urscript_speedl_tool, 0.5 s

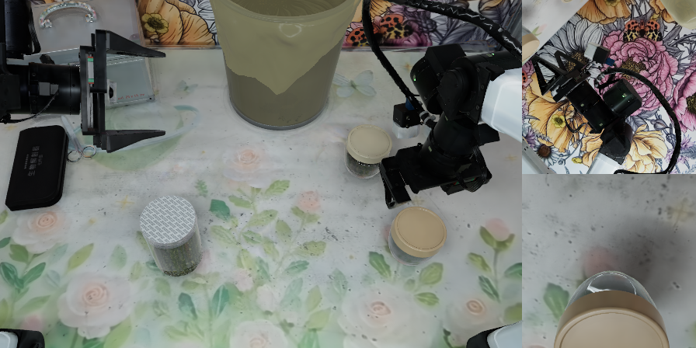R 246 577 378, -1 100 5, 97 0 26, 93. L -132 414 422, 93 28 24, 3 -71 71, 94. Camera 704, 1 81 58, 100 -1 0

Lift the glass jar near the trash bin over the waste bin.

speedl(in_tool([0.115, -0.001, -0.041, 0.00, 0.16, 0.03]), a=5) # right
rq_move(0) # right
speedl(in_tool([0.000, 0.000, 0.000, 0.00, 0.00, 0.00]), a=5) # left
rq_move(0) # left
